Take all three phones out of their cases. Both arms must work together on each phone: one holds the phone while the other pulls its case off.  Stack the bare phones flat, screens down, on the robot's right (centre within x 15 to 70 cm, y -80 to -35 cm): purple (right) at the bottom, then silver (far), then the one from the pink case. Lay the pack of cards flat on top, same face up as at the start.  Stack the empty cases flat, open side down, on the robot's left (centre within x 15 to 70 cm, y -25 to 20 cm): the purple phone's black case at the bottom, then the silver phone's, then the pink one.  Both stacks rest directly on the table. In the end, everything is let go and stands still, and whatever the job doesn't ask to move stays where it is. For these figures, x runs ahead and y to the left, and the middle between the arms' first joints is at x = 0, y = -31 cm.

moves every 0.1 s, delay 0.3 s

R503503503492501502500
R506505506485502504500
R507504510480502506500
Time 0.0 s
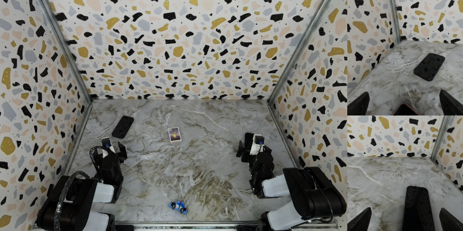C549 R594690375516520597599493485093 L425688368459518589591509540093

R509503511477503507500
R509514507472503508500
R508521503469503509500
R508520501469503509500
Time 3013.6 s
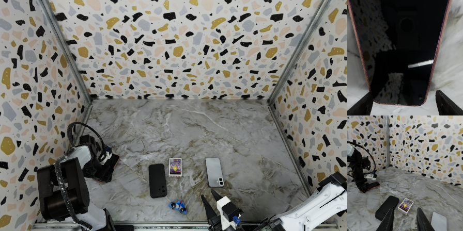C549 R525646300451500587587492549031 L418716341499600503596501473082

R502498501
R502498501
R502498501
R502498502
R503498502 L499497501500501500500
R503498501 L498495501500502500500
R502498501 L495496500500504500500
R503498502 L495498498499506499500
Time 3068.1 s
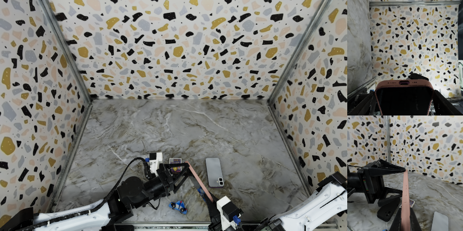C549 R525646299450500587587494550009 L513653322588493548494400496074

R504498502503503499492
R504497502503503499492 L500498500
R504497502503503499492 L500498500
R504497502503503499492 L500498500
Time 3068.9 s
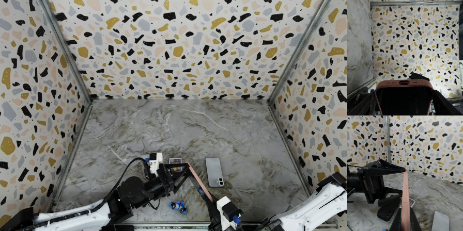C549 R525646299450500587587494549009 L513653322588494548495400496074

R504495502503502499492 L500496500
R503495502503502499492 L500496500
R503495502502503500492 L500497500
R503495502502502500492 L500497500
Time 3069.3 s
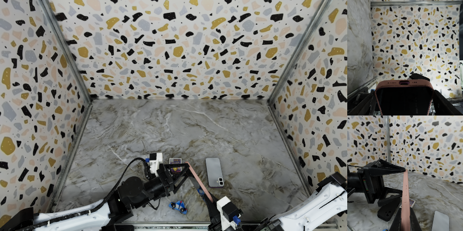C549 R525647299451500587587495549009 L513653322588494548495400496074

R503496502502502500492 L500497501
R503496502502502500492 L500498501
R503496502502502500492 L500498501
R503497502502502500492
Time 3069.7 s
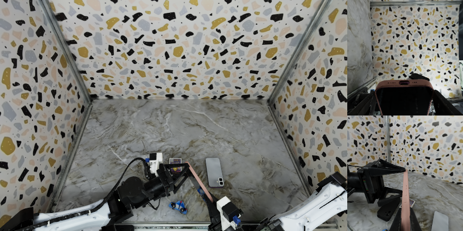C549 R525646299450500587587494549009 L513653322588493548495400496074

R503497502502502501492
R503497502502502501492
R503498502502502501492
R503498502
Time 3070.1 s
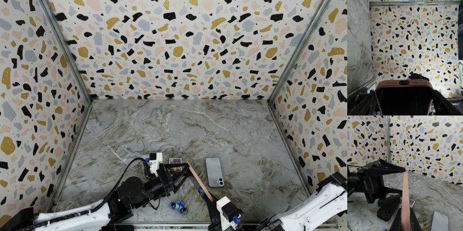C549 R525646299450500587587493549009 L513653322588493548494400496074

R503499502
R504499502
R504500502
R504500502
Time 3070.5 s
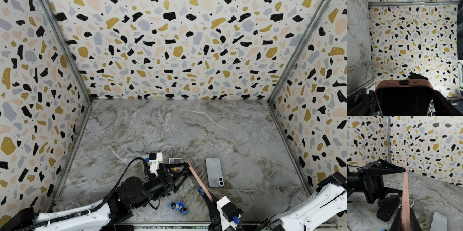C549 R525645299450500587587493549009 L513652322587492548494400495074

R504499502
R503499502
R503498502
R503498502
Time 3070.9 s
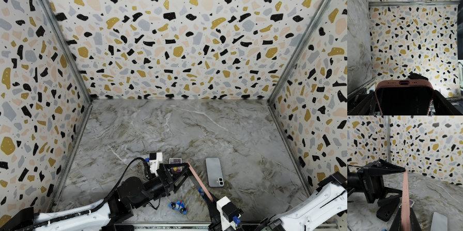C549 R525646299450500587587493549009 L513653322588492548494400495074

R503498502
R503498502
R503497502
R503497502
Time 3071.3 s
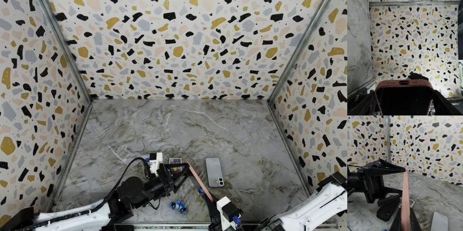C549 R525646299450500587587493550009 L513653322588493548494400495074

R503497502
R503497502502502500492 L506497504500503500490
R503497502 L512495508500505500490
R502498501 L517494511500506499490
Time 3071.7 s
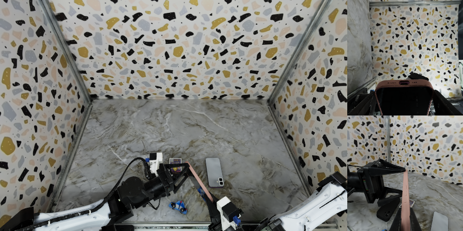C549 R525646299450500587587493550009 L513653322588493548495400495074

R500500500 L519495512500506498490
R496502497 L520499512498506498490
R494503495498497500492 L521500512498507498490
R492502492497496502493 L516500507498506499490
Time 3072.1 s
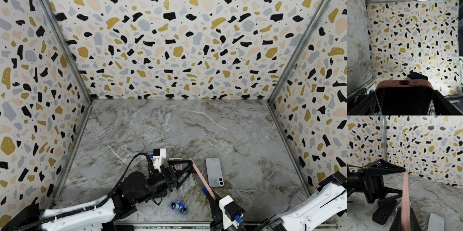C549 R527645301454497589589492545009 L517651325589492544494400493074

R489503490497495502493 L516500506498505499490
R488503487497494503493 L516500506498505500490
R487503486496494503493 L518499508498504500490
R487503485496493503492 L515499506498504500490
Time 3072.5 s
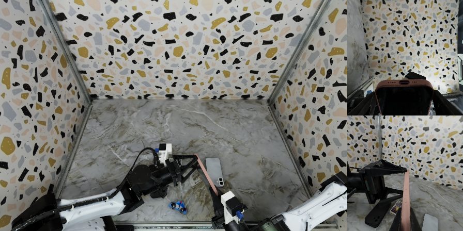C549 R530644304458497591590490542009 L521650328591490540492401493074

R485503483496492504492 L515500504498504500490
R484503482496492504492 L515499504499504500490
R484503481496492504492 L516499505499504500490
R483503480496491505492 L518499504499505501490
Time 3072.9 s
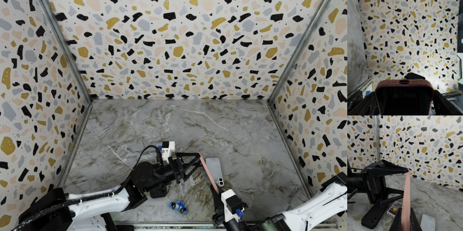C549 R530644305460497592591489540009 L523650330592489539491401493074

R483502479495491505492 L518498504499505501490
R482502479495491505491 L516498503499504501490
R482502479495491505491 L514499502498503501490
R481502479495491506491 L512499501498502501490
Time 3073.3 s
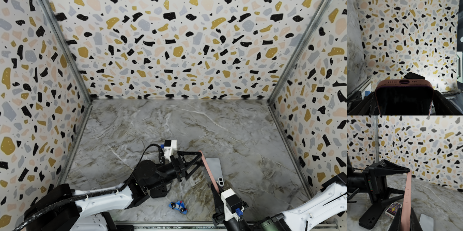C549 R531644306461497592591487539010 L525650332592488536490401493074

R481502479495491506491 L512498501
R481502478495491505491 L511498501
R481502478495491505491 L511498501
R481501478495491505491 L511498501
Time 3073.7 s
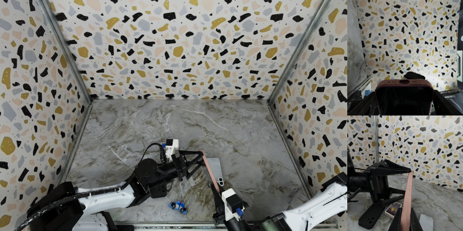C549 R531644306461497592591487539010 L526650332593488535490401493074

R481501478495491505491 L511498500
R481501478495491505491 L511498500
R481501478495491505491 L511498500
R480501478495491505491 L511498500
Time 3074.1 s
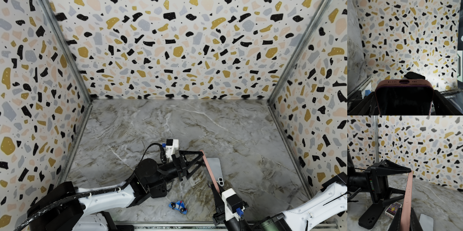C549 R531645306461497592591488539010 L526650332593488535490401493074

R480501478495491505491 L511498500
R480502478495491505491 L511498500
R480502478495491505491 L511498500
R480502478495491505491 L511498500
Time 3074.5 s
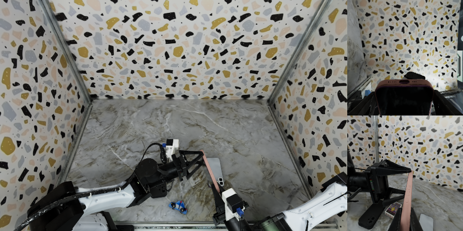C549 R532644306461497592591487539011 L526650332593488535490401493074

R480502478495491505491 L511498500
R480502478495491505491 L513497501499503501490
R480502478495491505491 L515496501499505501490
R480502478495491505491 L515495501499504501490
